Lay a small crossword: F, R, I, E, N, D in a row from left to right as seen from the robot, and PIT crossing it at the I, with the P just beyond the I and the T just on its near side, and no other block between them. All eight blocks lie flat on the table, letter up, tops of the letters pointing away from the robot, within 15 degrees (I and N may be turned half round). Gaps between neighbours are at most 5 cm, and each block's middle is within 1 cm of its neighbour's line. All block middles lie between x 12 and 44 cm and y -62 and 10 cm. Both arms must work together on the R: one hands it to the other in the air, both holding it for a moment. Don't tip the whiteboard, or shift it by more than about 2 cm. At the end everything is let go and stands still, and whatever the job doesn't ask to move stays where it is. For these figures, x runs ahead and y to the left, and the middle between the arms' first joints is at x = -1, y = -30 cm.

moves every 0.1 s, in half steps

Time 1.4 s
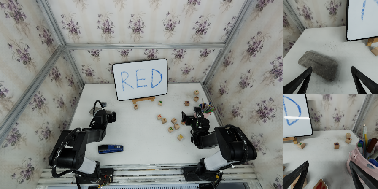C549 R588694378496524597600503504092 L441698380492545589600507506092

R492488498498500501500 L516488488496504501500
R482478497494500500500 L531474478491506502500
R474462495474498503492 L553454459471520506490
R466452496457496504492 L564436452454530509490
R468458495432498505487 L567438442433540514485
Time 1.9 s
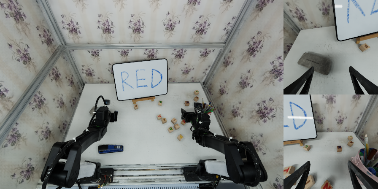C549 R584686379493527596600503507085 L448691376498552586600509497083

R468492480408500502492 L570462424415548519490
R471528464386500498487 L570494404400554523486
R471536448379502494491 L570506389393558523490
R474528440380502490487 L563506385400554521488
R476520433384502485492 L559496382410548517493
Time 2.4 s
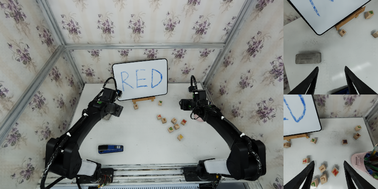C549 R575674384489572569599508507063 L465677369513586549591509459059

R482516426399504483491 L544492392429536515495
R487512423412504481495 L531490409445524511500
R495508424432504482495 L510498430462514508500
R500500435450504486500 L499502452476508505500
R507502448466504488500 L496502470485504502500
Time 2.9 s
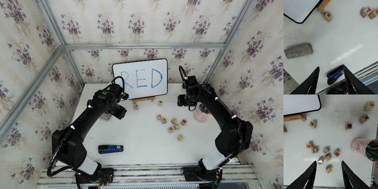C549 R571673379495593536600504505055 L470675359513596525585502447056

R507502460478504491500 L501498482492504500500
R508502473487504494500 L503496488
R505500483491504495500 L503496490
R503498488495502494500 L502496494
R503496490495502494500 L503496497
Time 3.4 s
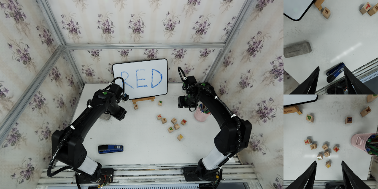C549 R571674375497596528600502504055 L470675356514597521584500446056

R502496494
R501496496
hold
hold
hold
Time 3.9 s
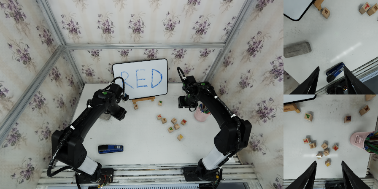C549 R572673374499596527600500503055 L470675356514597521584500445056

hold
hold
R506526500499484498500
R516552496497468495500
R526588489491434487500
R533606487489406482500
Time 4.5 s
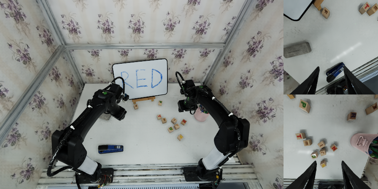C549 R573681372500597522599496515055 L470675356514597521584500445056

R536604492490390483500
R530604496492384485500
R521590500495404490500
R515578500495424494500
R505544504500452500500
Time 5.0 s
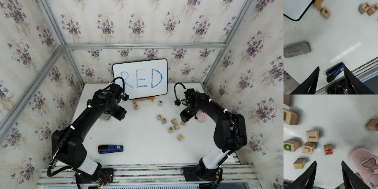C549 R580700369500599513574491566055 L470675356514597521584500445056

R501522504501470502500
R498512501501484504500
R499512498498490506500
R500512494498494506500
R498512491498496506500
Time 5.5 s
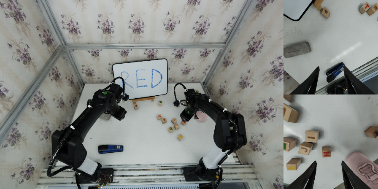C549 R581701371500599515566489574055 L470675356514597521584500445056

R498512491496498505500
R498506493
hold
hold
hold
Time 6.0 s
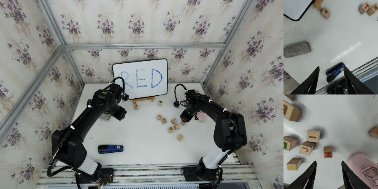C549 R580702370497599514565492575055 L470675356514597521584500445056

hold
hold
R501530496490498497500
R502560492480496496500
R503578490473496494500
R502580492472498496500
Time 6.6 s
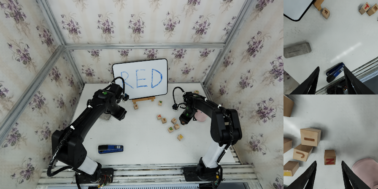C549 R580712368498600503564499576055 L470675356514597521584500445056

R503552497482498497500
R501528504490498497500
R501504511498498499492
R500496513502500499492
R499494510502500499485
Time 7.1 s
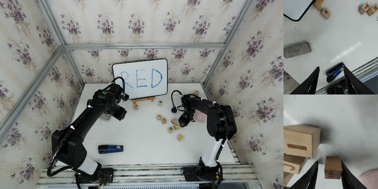C549 R581718367499600495564504577047 L470675356514597521584500445056

R499494510502500499489
R500494508502500499494
R500494508
R500494508
R500494506
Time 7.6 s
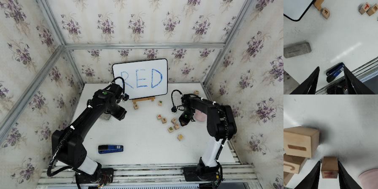C549 R581718368499600497564503577037 L470675356514597521584500445056

R501496502500500500481
R502500499498500499481
R501500498498500499489
R501500496498500499489
R501460498512500501489
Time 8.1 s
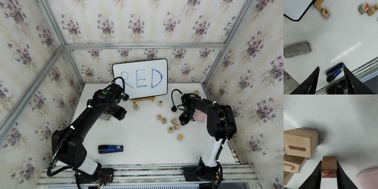C549 R581717368499600497564503577029 L470675356514597521584500445056

R500420500524500503490
R499388502536500504490
R500374500543500504490
R463416485527488501490
R425464470511476499490
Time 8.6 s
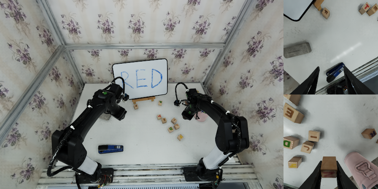C549 R580698371497598518564488576029 L470675356514597521584500445056

R385496458497456497490
R369502456493444496490
R371498458493438494490
R372496467495434494490
R370492468497434495490
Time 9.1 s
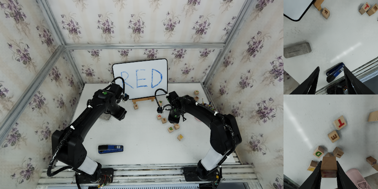C549 R554698363494599513532490594029 L470675356514597521584500445056

R368494468495434496490
R392520471495448496490
R419548477496462499490
R459570484491480495490
R476576497487490494490
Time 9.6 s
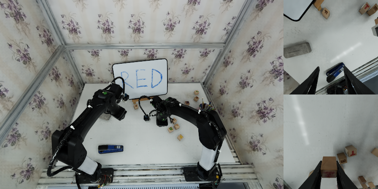C549 R534703358495600507500493600029 L470675356514597521584500445056

R487572500488494492490
R490560499489496495490
R489536501494496498490
R489524501496496501490
R489512503
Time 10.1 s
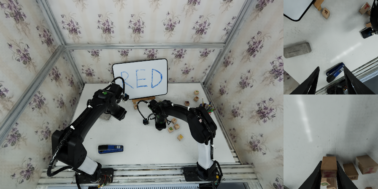C549 R535715357502600498499502600029 L470675356514597521584500445056

R489506503
R489502503
R489500503
R489500503
R489500503
R489500501
R492502500
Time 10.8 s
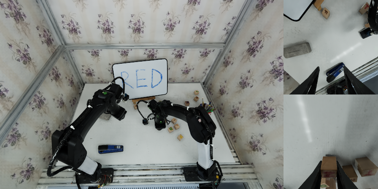C549 R534715358501600498498502600029 L470675356514597521584500445056

R494502498
hold
hold
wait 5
R501506498499500498507
R499512496
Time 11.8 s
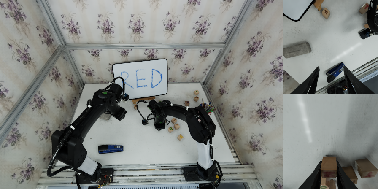C549 R533716357501600497497503600029 L470675356514597521584500445056

R499512496499500498517
R499508498499500498517
R500504500500500500511
R502502501
hold
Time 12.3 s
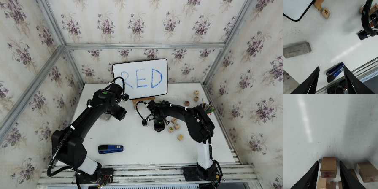C549 R533717357501600497496503600045 L470675356514597521584500445056

hold
R502450501510502509500 L509514519502492499500
R501400502522502519500 L520530537507482496500
R512386501520530516500 L539552567517462490500
R523392500512560510500 L549570589527446485500
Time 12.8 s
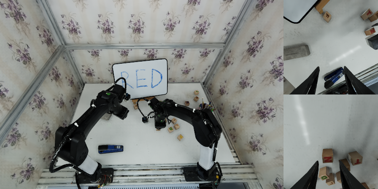C549 R532706358494600505501495600045 L474680361514596525588500452056

R540440493495602503500 L552572607539430482500
R551476488485630500500 L553566619547418480500
R558488488483652501506 L552558630555412483495
R555490489484662504506 L551552633560408486495
R550492485485666508506 L546550630559414490500
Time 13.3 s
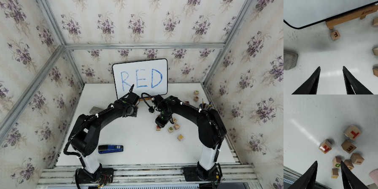C549 R539703357496600502570501571051 L486698378502587549600502493052

R549492483486668511500 L537546623556418493500
R544492484492668514500 L525522607547436495500
R541490489496668515500 L517498592542450493500
R539490495501668517505 L503478561531466494500
R537490502505670518505 L497476539522478496500
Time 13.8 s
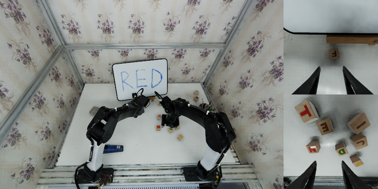C549 R546704353493600500599507490055 L492707392486577563598500521052

R538492505510662517505 L494482521513486498500
R540494507512656516500 L494488513508490500500
R536494511513626512500 L495492511508494500500
R535494514512602508500 L495492511506494502500
R528492519512566503500 L496494507504496501500
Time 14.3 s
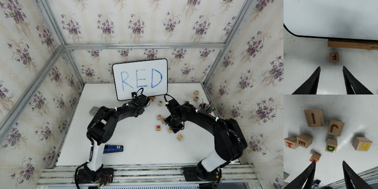C549 R552704351489599509556514418060 L491705395484574566596497526052

R522492517511542499500 L496498505
R519492514511524497500
R520492510509516496500
R521492508510512495500
R519492507508510494500
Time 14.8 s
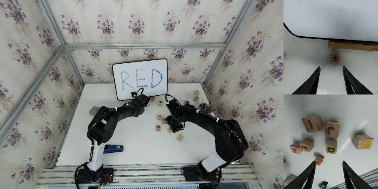C549 R552704352489599512546516413060 L491704395483573566596498527052

R517492507507506496500
R513496506505504497500
R508500502
hold
hold
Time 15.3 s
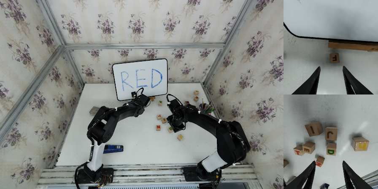C549 R555703353492598516544518412060 L491704395483573566596498527052

hold
hold
L512516508498498499500
L520534516499496498500
L517532513
L508524500
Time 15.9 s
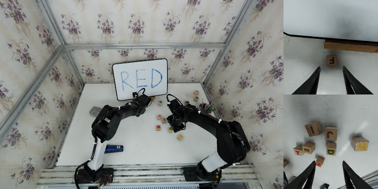C549 R555703353492598516544518412060 L493709397482574565596498528052

L503502497
L502494499
L502494501
L502494501
L502494501
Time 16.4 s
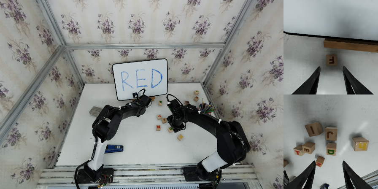C549 R555703353492598516544518412060 L493710397482574565596497529052

L502494501
L500494500
L500494500
L500494500
L500496500
L500496500
L500496500
L500496500
L500496500
L500496500
hold
R500524506491502495500
R502548513484504491500
R500568513476504489500 L495514517498498501500
R500570515476502489500 L491534533498494501500
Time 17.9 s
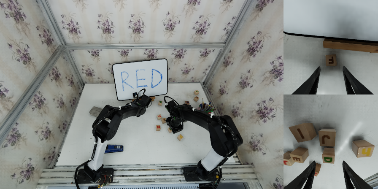C549 R555712352497600506544506410060 L494708398483573566596496529052

R499546512486502492500 L490540535495494503500
R498528508491502495500 L483554524492494506500
R498510508497502497487 L479552508490496507500
R498502508498500499487 L483540501492498506500
R498500508500500500482 L487532500493498504486
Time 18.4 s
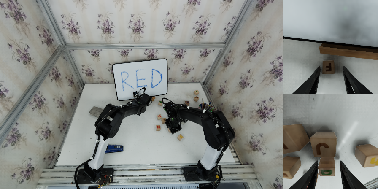C549 R555717352500600500544500410045 L494711402482573565595496531049

R498500508500500500489 L487530500493498504486
R498500508500502500494 L487530500493498504492
R498500508 L487530500493498504500
R498500508 L488530499493498504500
R498500506 L490522497495500503500
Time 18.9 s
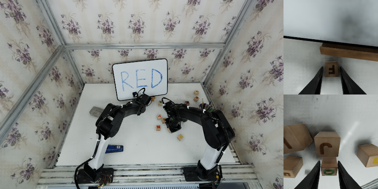C549 R555717353499600501544501410037 L493714402480574564595498532038

R502500501498500499480 L497512497498500501481
R502500499498500499481 L501502498500502500481
R503500497498500499489 L501502498500502500489
R503500497498500499489 L501502498500502500490
R501460498513500506489 L502460499506502495490
R499418502525500514490 L502420499513502491490
R499388502536500519490 L502388499518502487490
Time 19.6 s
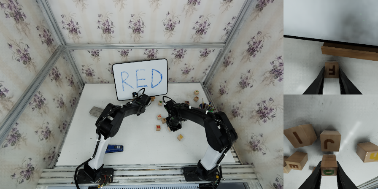C549 R554710354496600507543508410029 L492712402480574564595498532029

R500376500542500521490 L504360501526502483490
R497424495522466511490 L493386473506524495490
R494470492502432499490 L479430442485544510490
R489498495491394487490 L470472416464574525490
R485498500492370485490 L469490406453596532490
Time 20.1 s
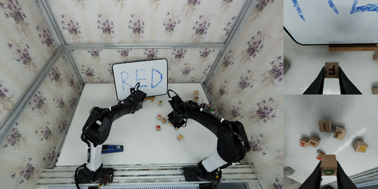C549 R553698355487598513566518428029 L488697395492576564599500513029

R484494499496354484490 L474492403454618530490
R485494496499346483490 L481490401458630523490
R487496494501342482490 L486490396468642511490
R489498495504340480490 L493490394477648502490
R488500492507340481490 L497488389493650490490
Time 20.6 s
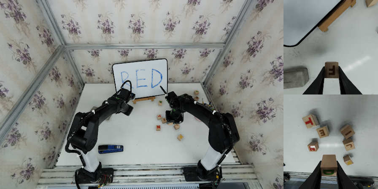C549 R551698357490600501599510505029 L479698379519590539582507443029

R487500494512338481490 L499484387504650478490
R490502499516340482490 L501480382522644467490
R490504505519340485490 L501474382534638456490
R489506509522340488490 L509498396538614455490
R486510511525340493490 L516516417540592455490
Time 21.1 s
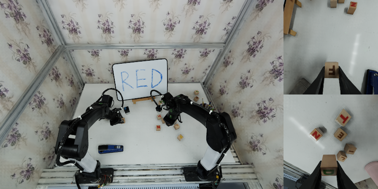C549 R549699357497600503555500584029 L472701360553583517524504403029

R485524508524362497490 L527536450523562465490
R486528506523382500490 L531538480508538473490
R482536511512420501490 L527536501497522480490
R481546515502450499490 L521534500490514485490
R483550514495472494490 L519516499494508486490
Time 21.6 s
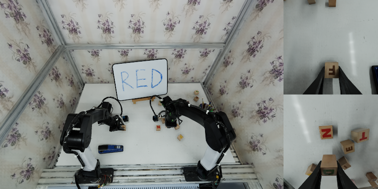C549 R549707357497600503504497600029 L473713355562578503505500400029

R488558507490482493490 L518504501496506486490
R488540505495488496490 L516494501498504487490
R488524505498492499490 L515492500499504489490
R488510505502494501490 L511492497498502491490
R489504503502494501490 L512492495498502491490
